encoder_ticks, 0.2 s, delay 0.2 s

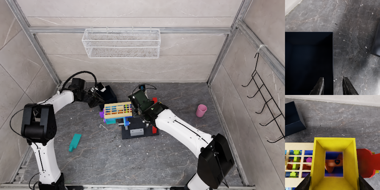R joints 42 91 76 -35 23 26, 362 -70 215, 70 10 -70, 13 -99 -1, 63. L joints -3 120 88 -29 36 46, 495 185 95, 37 -60 -71, -85 -53 0, 30. Camera -115 -77 873, 65 1 -76, 1 -100 0
2522,3088,2918,1654,2314,2340,63,2017,3417,3053,1719,2453,2572,30

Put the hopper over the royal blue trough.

2517,3105,2934,1646,2315,2335,22,2017,3417,3053,1719,2453,2572,30
